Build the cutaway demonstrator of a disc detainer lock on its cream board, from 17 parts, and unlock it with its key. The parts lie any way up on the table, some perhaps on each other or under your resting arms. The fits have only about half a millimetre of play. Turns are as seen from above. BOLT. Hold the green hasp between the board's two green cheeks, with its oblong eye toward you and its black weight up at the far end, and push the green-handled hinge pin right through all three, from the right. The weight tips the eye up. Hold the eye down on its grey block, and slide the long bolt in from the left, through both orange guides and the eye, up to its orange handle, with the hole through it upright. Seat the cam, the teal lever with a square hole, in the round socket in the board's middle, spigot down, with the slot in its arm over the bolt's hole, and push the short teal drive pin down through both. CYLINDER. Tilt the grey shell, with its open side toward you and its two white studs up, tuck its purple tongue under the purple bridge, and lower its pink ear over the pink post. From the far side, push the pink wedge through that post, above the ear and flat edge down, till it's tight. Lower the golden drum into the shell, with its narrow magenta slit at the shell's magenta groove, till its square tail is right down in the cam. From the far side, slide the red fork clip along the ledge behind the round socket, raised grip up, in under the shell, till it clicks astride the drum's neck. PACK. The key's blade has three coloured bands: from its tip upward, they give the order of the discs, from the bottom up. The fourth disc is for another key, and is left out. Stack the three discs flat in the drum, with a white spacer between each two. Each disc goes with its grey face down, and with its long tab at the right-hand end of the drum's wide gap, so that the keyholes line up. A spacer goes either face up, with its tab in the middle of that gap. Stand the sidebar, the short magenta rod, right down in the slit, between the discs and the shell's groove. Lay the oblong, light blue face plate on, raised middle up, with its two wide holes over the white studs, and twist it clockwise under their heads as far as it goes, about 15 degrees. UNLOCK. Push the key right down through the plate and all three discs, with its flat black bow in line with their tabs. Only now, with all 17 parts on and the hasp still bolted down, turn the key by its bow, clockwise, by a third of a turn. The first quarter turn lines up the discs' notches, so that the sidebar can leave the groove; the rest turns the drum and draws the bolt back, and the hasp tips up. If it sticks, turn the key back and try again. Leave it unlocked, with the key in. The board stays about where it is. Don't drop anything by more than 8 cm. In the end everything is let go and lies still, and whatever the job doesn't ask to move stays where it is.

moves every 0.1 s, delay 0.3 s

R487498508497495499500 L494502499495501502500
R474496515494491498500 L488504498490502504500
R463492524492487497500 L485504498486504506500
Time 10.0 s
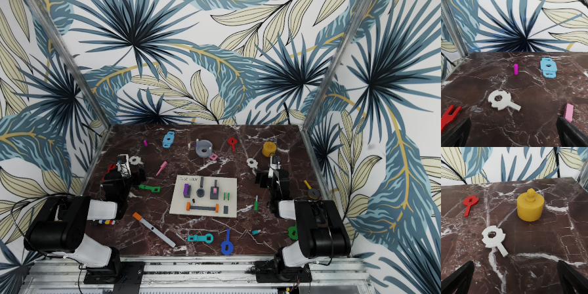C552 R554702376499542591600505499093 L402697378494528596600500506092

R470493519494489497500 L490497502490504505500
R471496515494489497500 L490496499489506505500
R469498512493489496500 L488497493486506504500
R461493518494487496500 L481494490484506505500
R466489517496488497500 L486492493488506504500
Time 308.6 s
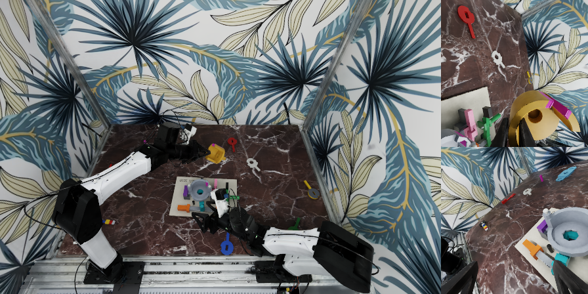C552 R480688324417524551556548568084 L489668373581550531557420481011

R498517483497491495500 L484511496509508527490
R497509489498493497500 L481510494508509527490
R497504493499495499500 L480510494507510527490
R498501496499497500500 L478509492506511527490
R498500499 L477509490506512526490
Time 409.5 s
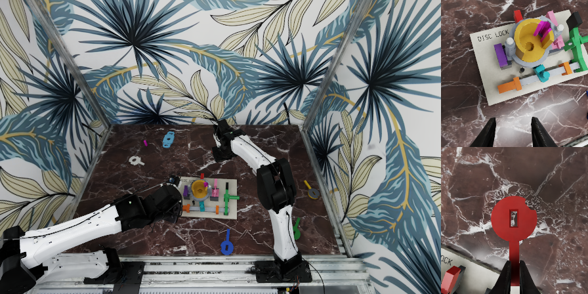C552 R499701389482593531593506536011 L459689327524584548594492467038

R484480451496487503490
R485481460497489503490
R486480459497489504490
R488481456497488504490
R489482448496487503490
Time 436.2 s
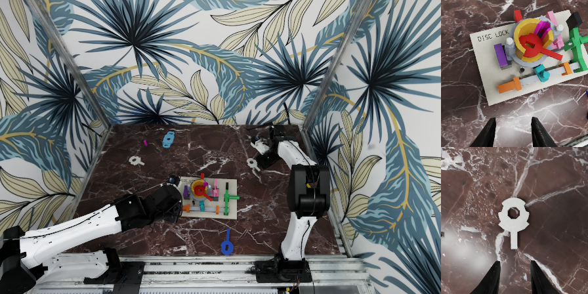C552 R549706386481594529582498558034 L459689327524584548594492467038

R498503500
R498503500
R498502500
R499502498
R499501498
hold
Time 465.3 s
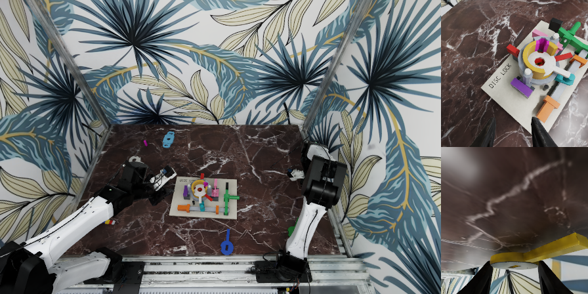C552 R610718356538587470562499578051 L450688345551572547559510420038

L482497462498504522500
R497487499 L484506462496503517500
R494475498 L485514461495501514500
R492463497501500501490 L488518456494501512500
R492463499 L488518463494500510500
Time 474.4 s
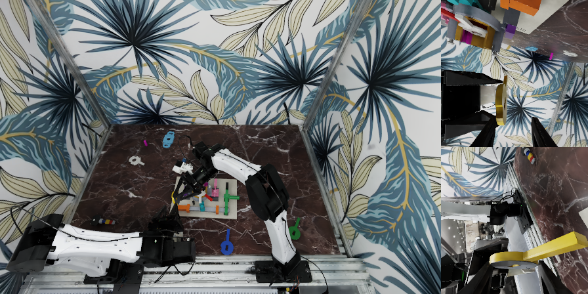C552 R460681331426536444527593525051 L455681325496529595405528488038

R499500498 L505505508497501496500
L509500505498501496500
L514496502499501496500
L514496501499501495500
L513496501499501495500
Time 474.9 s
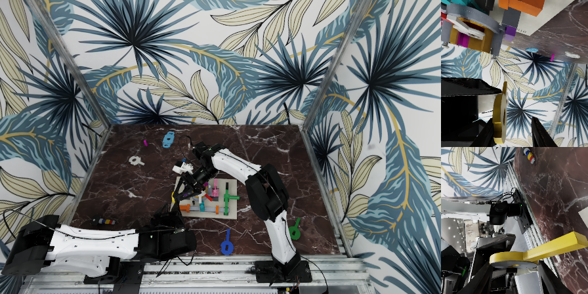C552 R460681330426536443527593524051 L455682329496530595405527487038

L510497502499501495500
L509497502499501495500
L509497502499501495500
L508497501499500495500
L507498501499501495500
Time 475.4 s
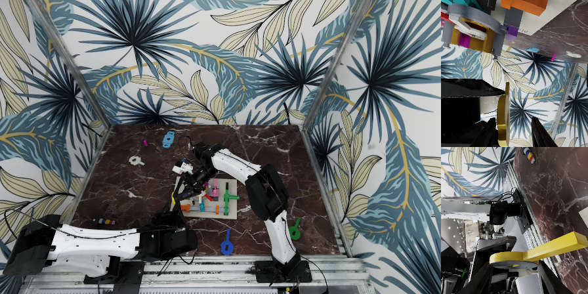C552 R460681330426536443527593524051 L456682329496530595404526488038

L506499500498500496500
L504501500
L502500500
hold
L498502500
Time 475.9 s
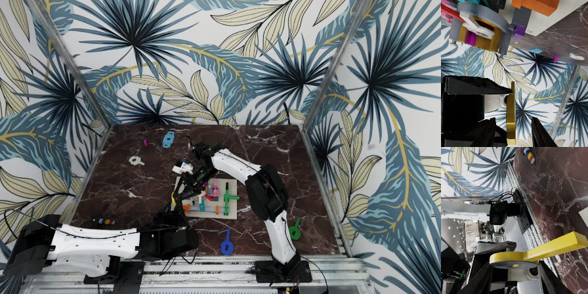C552 R460681330426536443527593524051 L458681329498530595405530488038

L498501500
L499501500
hold
L500500500501500501462
L500500500501500501462
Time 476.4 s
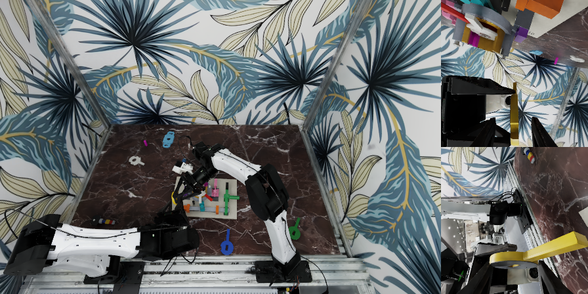C552 R460681330426536443527593524051 L458681329498531595406531488038

L500500500501500500485
L500499500501500500493
L500499500501500500493
L500500500501500500493
R499497501500500500518 L499500501
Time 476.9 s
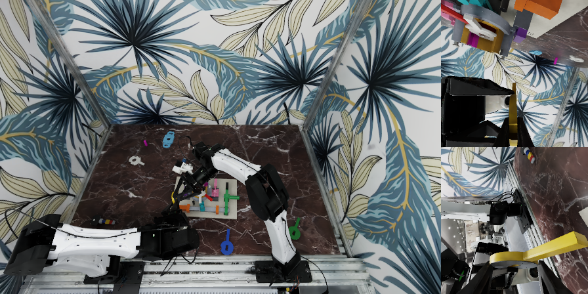C552 R460681330426536443527593524051 L458682329498531595406531488008

R498494502501500500518 L498500502
R498494502501500501513 L498500502
R498495502 L497500501
R499496502 L497499501
R499496502 L497499500
R511492510503500500500 L497500500
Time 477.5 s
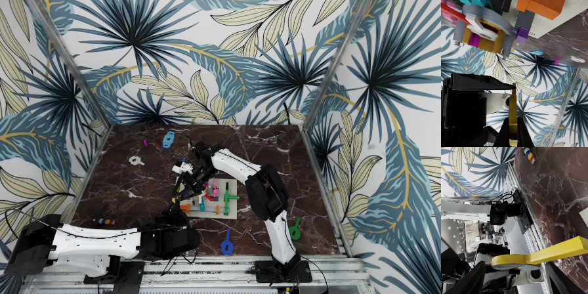C552 R459681330426536443527593524067 L459682329499531595406531489008

R523489519505499500500 L497500500
R533488526506499500500 L497499500
R532494524504499499500 L497500500
R532505507508496495500
R529511492514492493500
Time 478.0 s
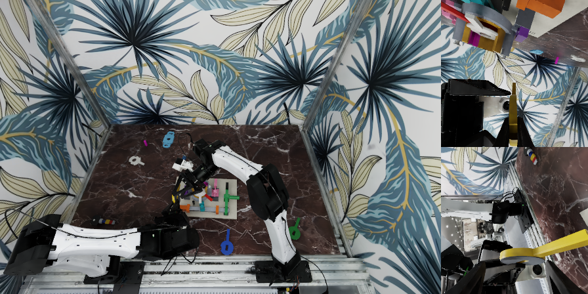C552 R461677333426537444525593528067 L459682329498530595406531489008

R521511486520489494495
R516506486525488496495
R513502489528487498494
R513503491530487498500
R515505495529488497495
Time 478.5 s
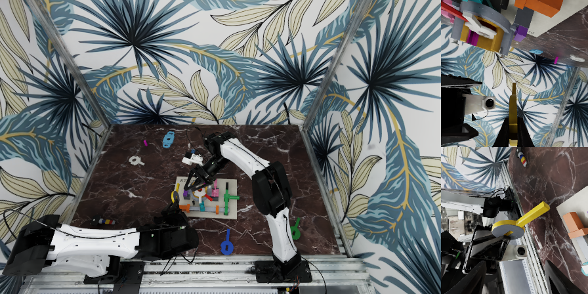C552 R471677337429546447526587541065 L458681329498530595406531488008

R516507499529489496500
R516506501528489496495 L500499504498497492493
R516506502528489496500 L500498509496494484493
R517505503528489496495 L498497514495491478493
R517504504528489496500 L499496516494490473493
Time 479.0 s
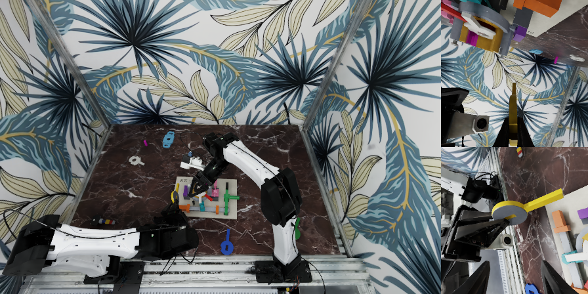C552 R475677333437564455520569570057 L458682330498531595406531488008

R517502506528489495495 L500495517494489470493
R517502507528489495500 L500494517495489468493
R517502508528489494495 L501494517495489467493
R518502508528489494500 L501494518496489466493
R518499508526490494495 L502492519497489466493
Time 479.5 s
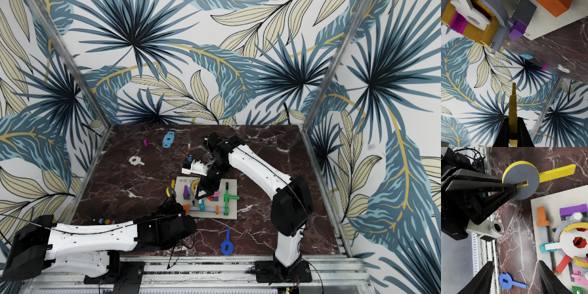C552 R480677332445577469511544589050 L453682335491537592416548473008

R517497506524491495500 L502491519498488466493
R513498506518494496500 L503490519499489465493
R508501505512496497500 L503489519500489465493
R505503506507498497500 L504488519501489464493
R503504505504499498500 L506488518501489464493
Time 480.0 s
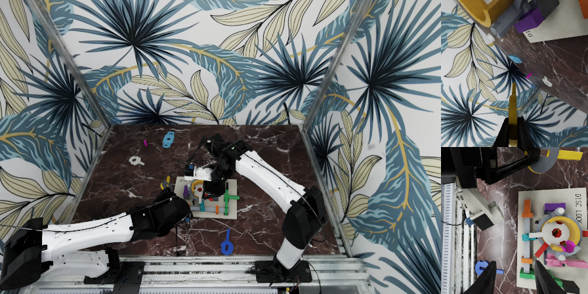C552 R486676333451586486502516599043 L448683342488545588441568457008

R503504504503499498500 L509488518501490464493
R503504503503499498500 L511487518501491463493
R507502507510497496500 L511497516500491464493
R512499510517494495500 L512507514498492466493
R513496508520493495494 L515507513498493466493
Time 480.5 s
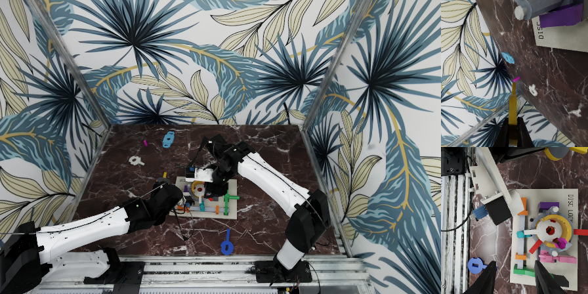C552 R487676334452587491500510599043 L444683348488551585474581448008

R514493506520493495494 L517506513498493466493
R509494505515495497500 L520506512498494466493
R505497505509497498500 L522505512499495465493
R501500505504499499500 L524504511499495465493
R500500503 L525504511498496465493
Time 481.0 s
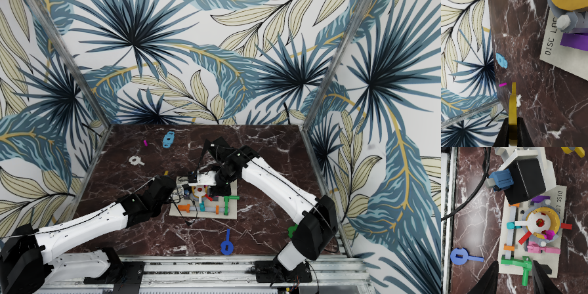C552 R491676335458591504492492599038 L444685352495557582509582444008

L528503511498497464493
L529503511498497464493
L530503509498498465493
L531501509497498465493
L531499508497499464493
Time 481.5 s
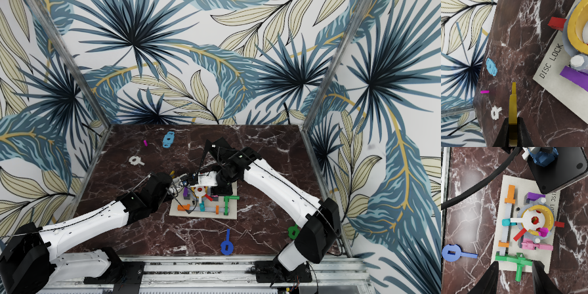C552 R492675336459591508490487599038 L448689355508560580540571443008

L531497507496499464493
L531496506495500465493
L532494506495500465493
L531494505494500465493
L530494504494500465493
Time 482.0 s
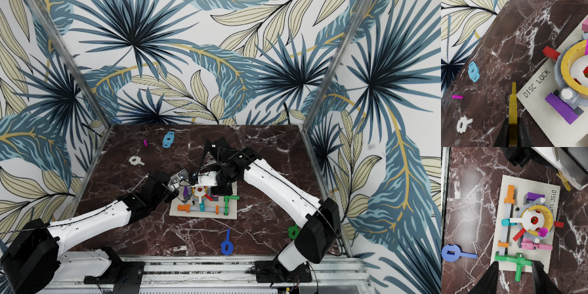C552 R492675336459591508490487599038 L453692356524559577565549442008

L529492503493501466493
L529490502493502466493
L529488501492502466493
L528487500492503466493
L527487499491503467493
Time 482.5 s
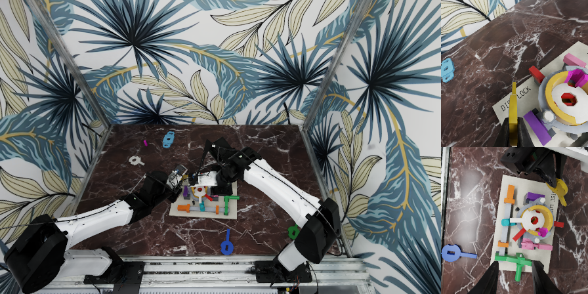C552 R492675336459591508490487599038 L460694357541556572579518441008

L526485498491504467493
L526484497490505467493
L525483495490505468493
L525482493489507468493
L526481490489509468493
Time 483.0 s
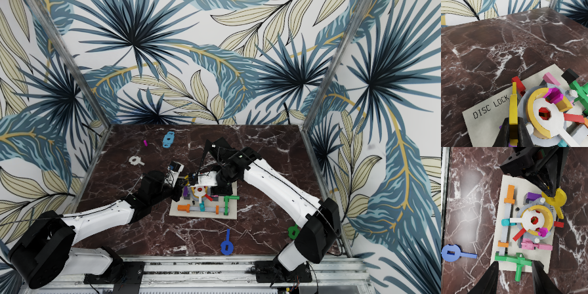C552 R492675336459591508490487599038 L465694356556550566581483444008

L529479485488512467493
L532477481487515467493
L534475476486518467493
L537473471486521466493
L538472466486524466493
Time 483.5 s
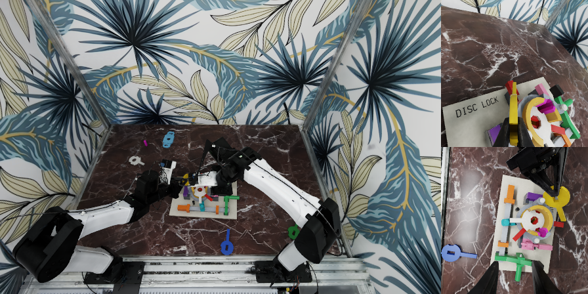C552 R492675336459591508490487599038 L464694358564543564576453455008

L540470460485527465493
L541468455485531465493
L542466449485534465493
L539468445484536467493
L539466447490536473493
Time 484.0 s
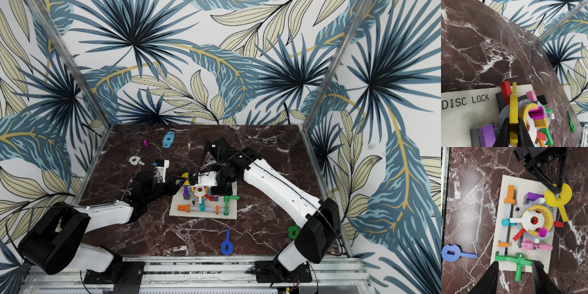C552 R492675336459591508490487599038 L463694358571535561562427470008

L539463443491538472493
L538463447496536476493
L536461447496537476493
L533459447497537477493
L531460447498537477493
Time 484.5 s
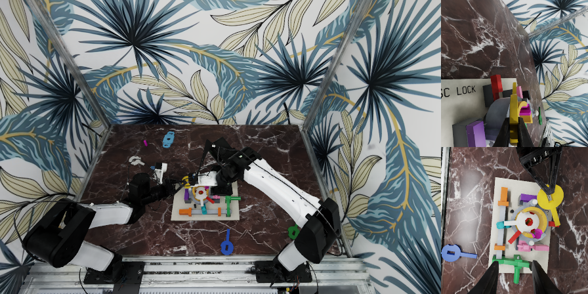C552 R492675336459591508490487599038 L464695354580530553543411486008

L518474460497526484493
L509481472497518488493
L505485478497514491493
L503486482497513492493
L503488484498511493493
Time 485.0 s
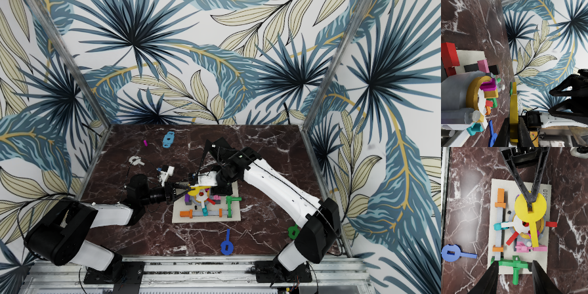C552 R492675336459591508490487599038 L471686342595514527518403486008

L502490488500509494493
L502492490501507496493
L502494493502506497493
L502494494503505497493
L502494495503505497493
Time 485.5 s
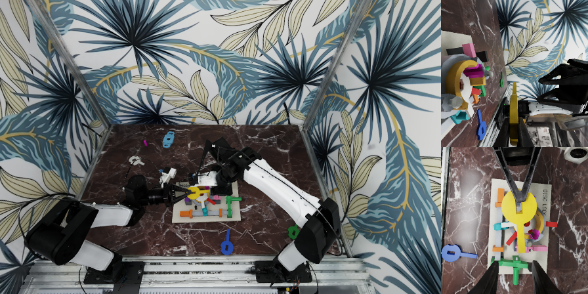C552 R492675336459591508490487599038 L472684338598509517511401491008

L502494495503504497493
L501495496503504498493
L501496497502502498493
L501498498
hold
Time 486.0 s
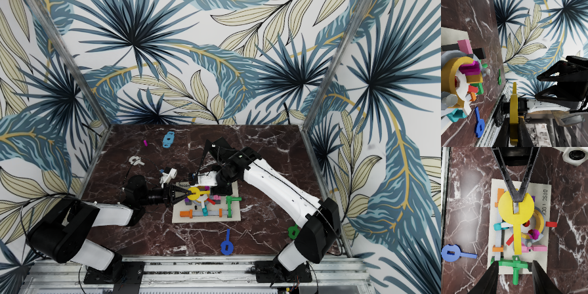C552 R492675336459591508490487599038 L472683337599507515509401490008

hold
hold
hold
hold
R500504501499501499507
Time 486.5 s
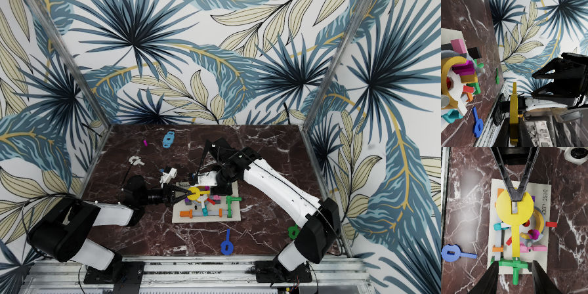C552 R492675336459591508490487599038 L473682336599505513507401488008

R499508501498501498507
R494515503
R490519504499500499500
R489519505
R492518504501500499500
R496519502
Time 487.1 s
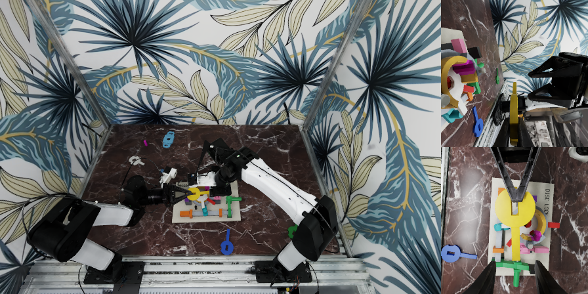C552 R491677337460591506490489599044 L472682336599506513507401488008

R499518500
R501518500499502498500
R501517500498502497500
R502510500500501498500
R503504498501500499500
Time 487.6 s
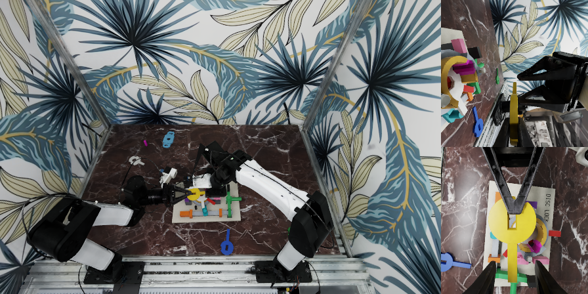C552 R487682338459591507488487598044 L472682336599506513507401488008

R505502498
R505502498
R505502498
R506502498
R506502498
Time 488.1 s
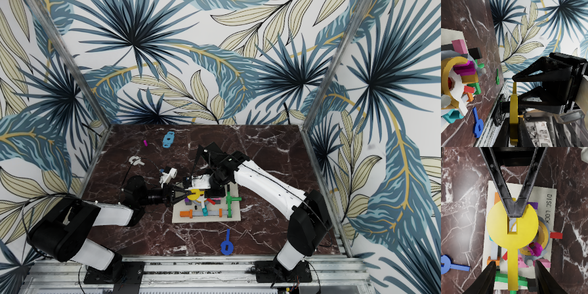C552 R486683338459591506488488598044 L472682337599506514507401488008

R505502498
R505501498
R503498500
R502498500
hold
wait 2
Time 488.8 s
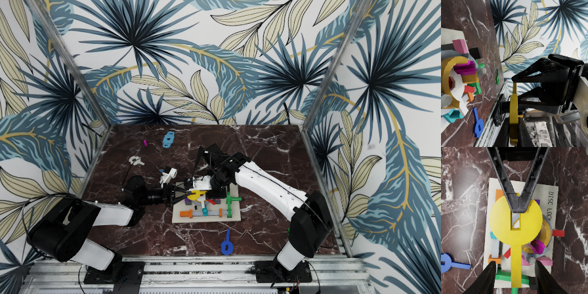C552 R487684337460591507488487598044 L472682337599506514507401489008

hold
R500501500500500500460
R500501500500500500460
R500500501500500500478
R500500500500500500491
R500500500500500500491
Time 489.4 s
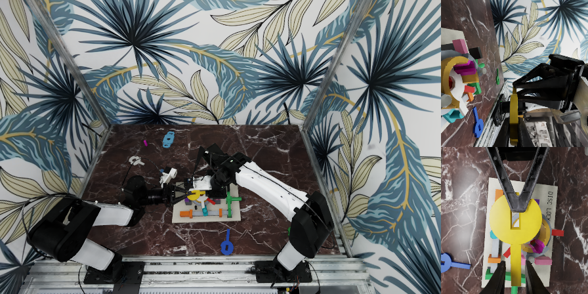C552 R487684337460591507488487598016 L472682336599506514507401489008

R500500500500500500491
R499497504501501501491 L500499500501500500517
R498494508501502502491 L500499500501501500517
R498494508 L500499500501501500514
R498494507
R497494506
R497494506
